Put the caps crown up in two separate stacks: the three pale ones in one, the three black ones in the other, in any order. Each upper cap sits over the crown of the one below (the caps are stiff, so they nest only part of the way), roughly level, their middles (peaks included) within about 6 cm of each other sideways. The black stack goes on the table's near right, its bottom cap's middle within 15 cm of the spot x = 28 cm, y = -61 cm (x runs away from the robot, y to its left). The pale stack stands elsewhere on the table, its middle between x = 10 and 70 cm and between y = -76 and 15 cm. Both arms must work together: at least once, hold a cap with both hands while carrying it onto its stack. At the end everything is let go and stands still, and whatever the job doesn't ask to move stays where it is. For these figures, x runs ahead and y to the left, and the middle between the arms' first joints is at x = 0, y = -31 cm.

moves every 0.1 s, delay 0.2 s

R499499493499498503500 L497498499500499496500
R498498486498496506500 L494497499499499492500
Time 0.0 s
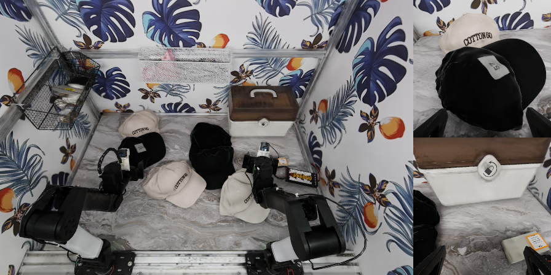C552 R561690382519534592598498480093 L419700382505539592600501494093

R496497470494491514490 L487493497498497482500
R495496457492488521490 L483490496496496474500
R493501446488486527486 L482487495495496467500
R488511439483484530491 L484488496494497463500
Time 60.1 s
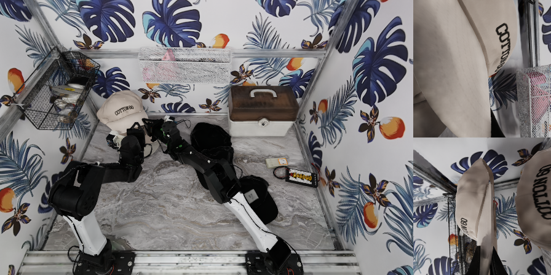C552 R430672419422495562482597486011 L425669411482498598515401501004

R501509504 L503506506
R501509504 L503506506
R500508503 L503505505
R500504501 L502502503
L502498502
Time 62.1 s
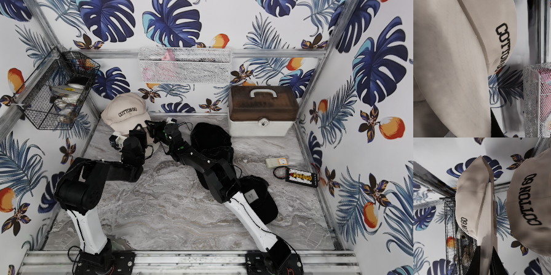C552 R432680420423497563483597484011 L427676413486501599514401503005

R498529498 L497527496
R498523497 L496521495
R498517497 L497514495
R498510497501502499514 L497507495
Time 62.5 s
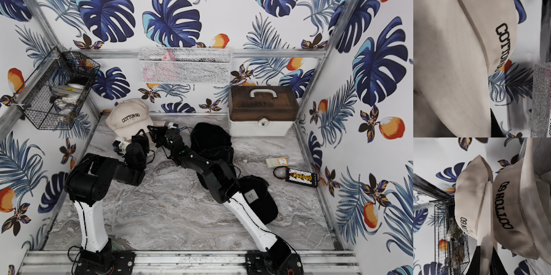C552 R433689420423499564485597483011 L427685413488501599512401502005

R498507497 L496504495
R498506498500502500513 L496504495
R498503498499503500505 L495505495
R498503498499503501515 L495505495
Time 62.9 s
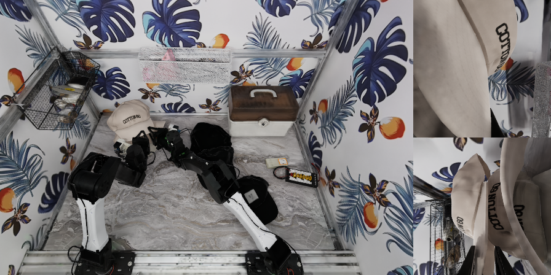C552 R433691420423499563486598485026 L427686413489499599512401501005

R498503498499503501512 L495506495499497498497
R504502496499503501506 L495507496499497499497
R510500494499503501500 L495507497498497499497
R521495486 L496505498499497500497
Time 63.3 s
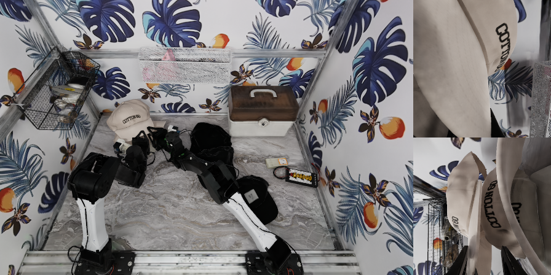C552 R432692419422499563486598485039 L427686413489499599512401500005

R529486481 L499500498500498501497
R540474476498503499500 L502501497499499504497
R547460475500503499500 L503500496500499506497
R557444475501505497500 L504502495499499509497
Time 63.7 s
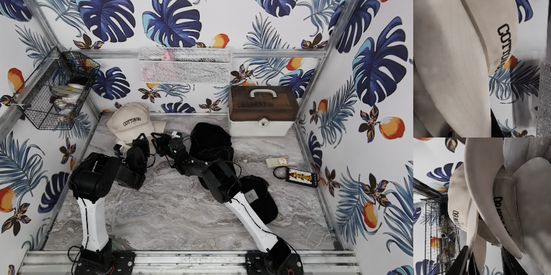C552 R439699411423506564490597479040 L427688412488501599513401503004

R563422477504507498500 L505507494496499511497
R571418481505509497495 L504512493495499512497
R575430481503510494495 L503515493495498512497
R577453479499511491493 L502519493495498509508
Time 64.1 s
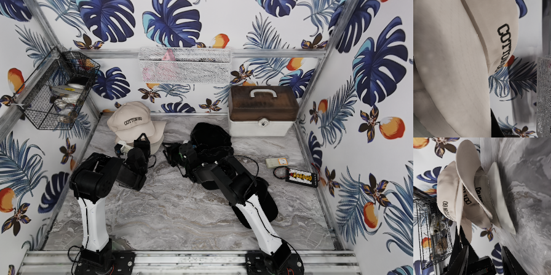C552 R457693398426519565500596472038 L429688411489499599520402502004

R578473476495511487500 L502523494495498507500
R579483475493511486495 L501527493495499505500
R581485474492511485500 L501530493495499504500
R582486473491511485495 L502529493495499504500
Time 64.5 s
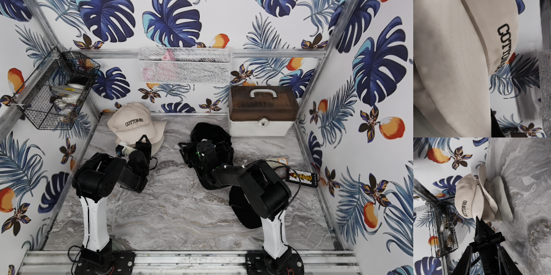C552 R479685387433531568510594466031 L430690409489498599525403501005

R581489471490511485500 L502528494494499504500
R581494468489510485495 L501526495492499504514
R581500465488510485500 L501525496491499504509
R580505462486509485495 L500522497492499504515
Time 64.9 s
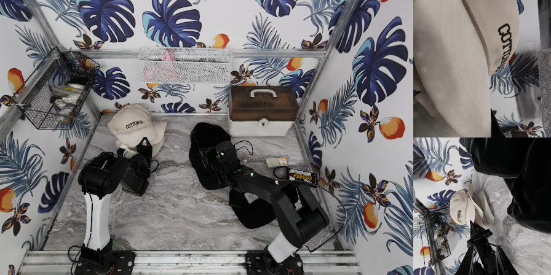C552 R503682378445546570519588456025 L430692408488496599524403499009

R579507459485508485500 L499520498492499504509
R577508456484507486495 L498519498492499504511
R576510454483507486500 L498517499492499503505
R575512451482507487494 L498514500492499503515
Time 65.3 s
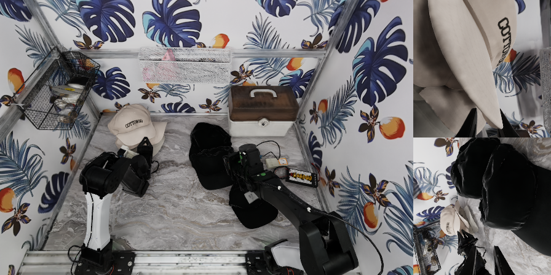C552 R528682368460562568525579443020 L431693408489496599525403499026

R573513450481506488500 L498512502492499503513
R572513449481505489495 L498508503492499503519
R569511449481504490500 L498503504493499502513
R566507450483504491500 L499499504494500502511
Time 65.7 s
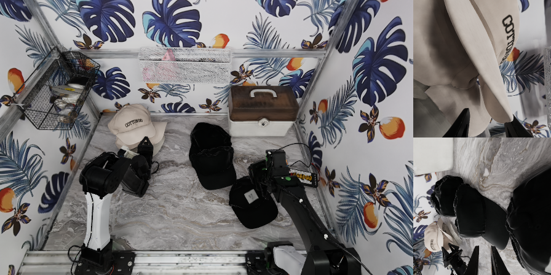C552 R553687356475578558526563427013 L431695408489499599526403502047

R564504453485503491500 L500495504496500501505
R559509456486502492500 L500495504497500501500
R554516459486501493500 L499496504
R538516469490499495500 L499496504
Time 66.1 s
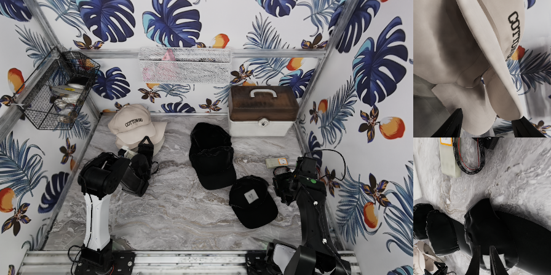C552 R576693342487589544522546414012 L431696408489503599527404505057

R526512478494498495500 L499496503
R513504488497497496500 L499496503
R506501491498498497500 L499496503
R505498493499500497500 L499498502
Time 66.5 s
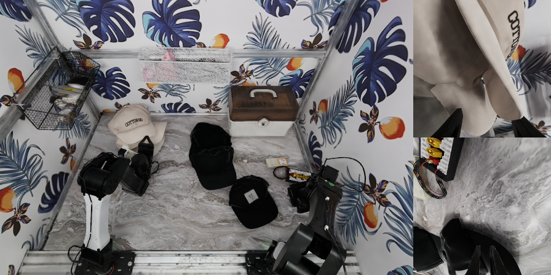C552 R585699335488593535523537410012 L431695408489503599527404506058

R504496494500501497500
R504496494500502498500 L498502500
R504496494500503498500 L498502500
R503496494499503498500 L498502500
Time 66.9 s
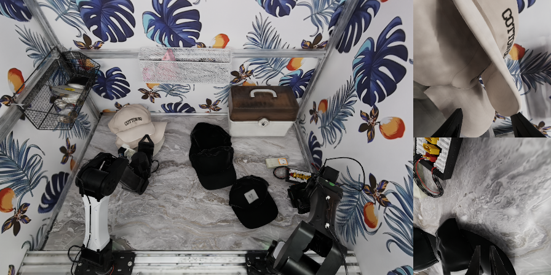C552 R586699335488593535525537411012 L431694409489504599527404507058

R502496496
R501498497
hold
hold
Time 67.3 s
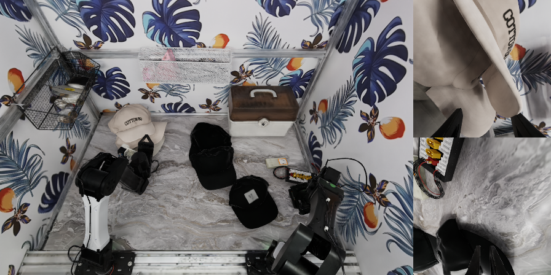C552 R586698334490593535525537410012 L431695409489504599527404507058

hold
R501498502
R501498502
R501499502
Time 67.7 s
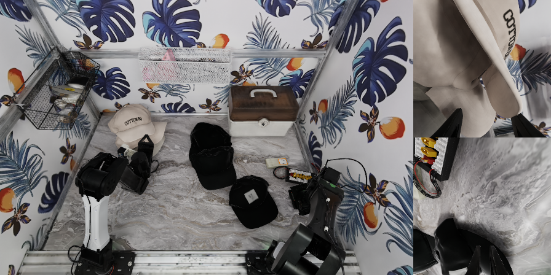C552 R586698334490593534524536410012 L431695409488504599527404507058

R501499502
R501499501
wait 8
L499500502
L498499503
L495497508500500500490
L493495512500500500490
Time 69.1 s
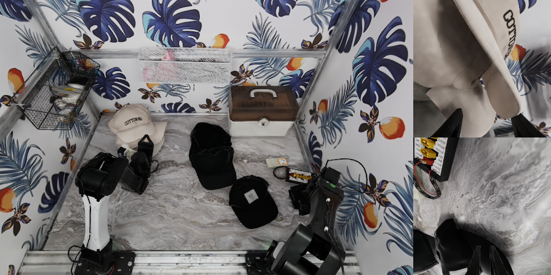C552 R586698334490593534523536410012 L430695409488504599527404507058

L494495512500500500491
L496497510
L500498506499501500480
L501496504499501500481
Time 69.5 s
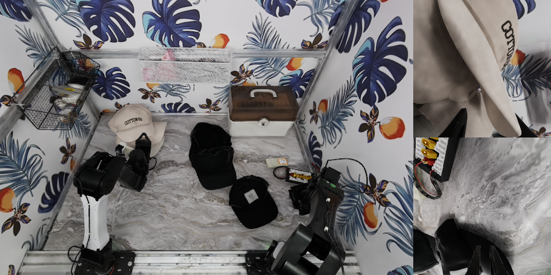C552 R586698334490593534523536410012 L427693412487503599527404507046

L502495502499501500474
L502493502500501500483
L502492502500501500481
L502495501499501500489
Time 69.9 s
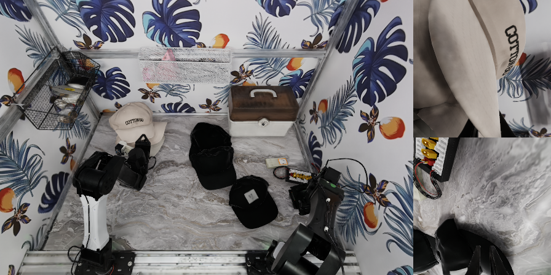C552 R586698334490593534523536410012 L427692412488504599527404507011

L501499501
hold
L501498501
L501495501
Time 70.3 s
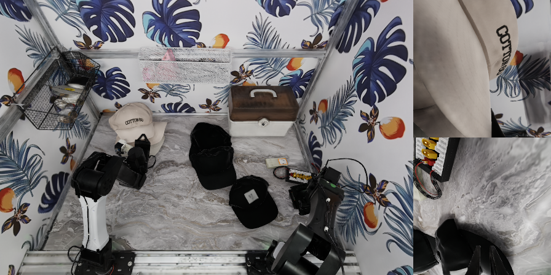C552 R586698334490593534523536410012 L427691413488503599527404506005

L501490501
L501485500
L501480501
L501476501
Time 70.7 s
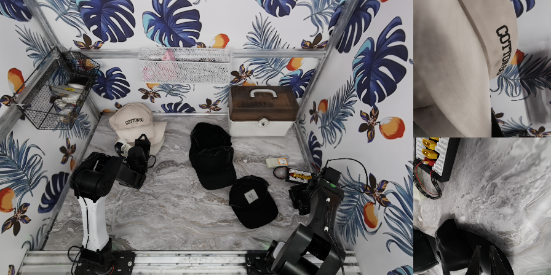C552 R586698334490593534524536410012 L428691413489506599528404509005

L501476501
L501475502504500499497
L501478502505500498497
L502479502505500498497
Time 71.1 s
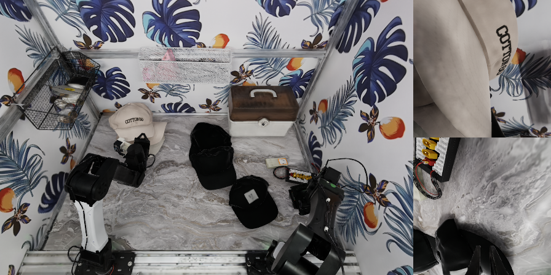C552 R586698334490593534524536410012 L427689412489509599529405512005

L502479502506500498497
L501479502506500498497
L501479502506500498497
L502479503506500498497
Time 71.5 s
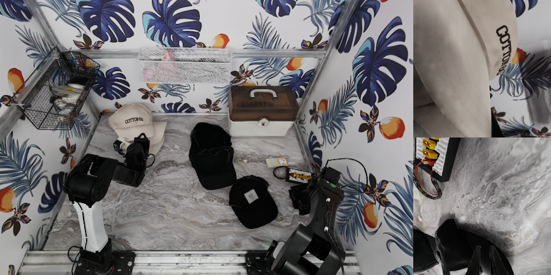C552 R586698334490593534524536410012 L427689412489509599529405512005

L502480503506500498497
L501484502505500499497
L501491501503500499497
L501495500
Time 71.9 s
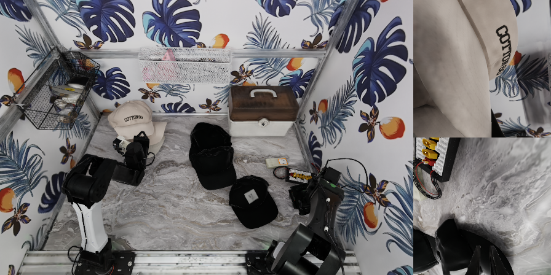C552 R586698334490593534524536410012 L428685413489506599528404509005

L501497500
L501497500
L501498500
hold
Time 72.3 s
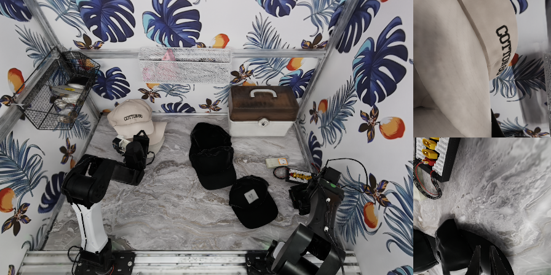C552 R586698334490593534524536410012 L428684413489505599528404508005

hold
hold
hold
hold
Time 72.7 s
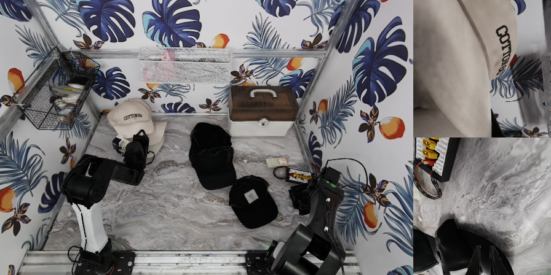C552 R586698334490593534524536410012 L427684413489504599527404507005

L502502500501497500497
L504503499502495500497
L508506499503491501497
L512514498503488502497
L512522498502486503497
L509527496500484504497
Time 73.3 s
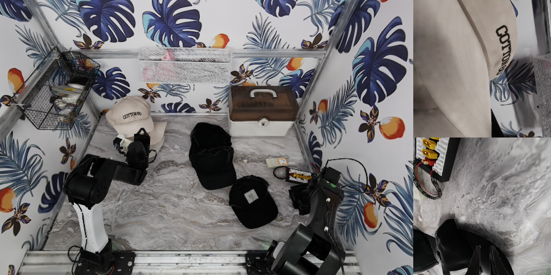C552 R586698334490593534524536410012 L430680413483498598525403502005

L503528496500485504497
L499528496499487504497
L496533496498491504507
L497537496496495505500
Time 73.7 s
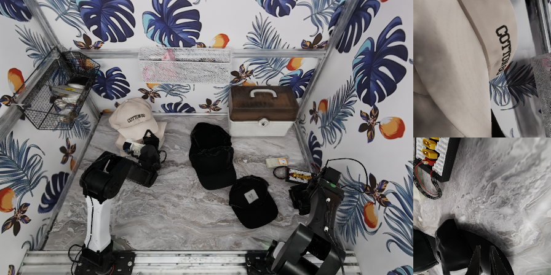C552 R586698334490593534524536410012 L435684412471493595525403501005

L499539495496497505500
L501538495495499504500
L501534495495499504508
L503530496495500504500
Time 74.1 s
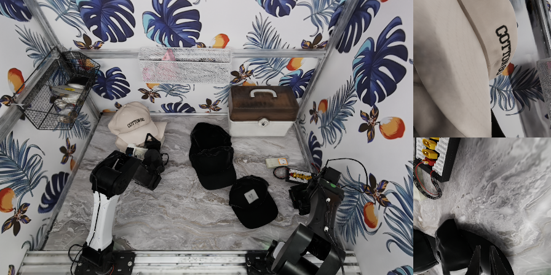C552 R586698334490593534524536410012 L434691411465492594526403502005

L503528497494501504514
L503528498493501505509
L503527498492501505500
L503529498491501506500
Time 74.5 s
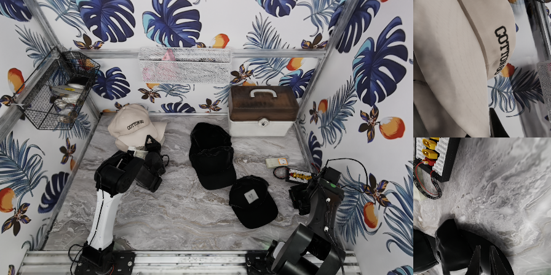C552 R586698334490593534524536410012 L434691411464490593524403499016

L503530499491501506500
L502531499490501506500
L502528499491501506500
L501520499493501504510
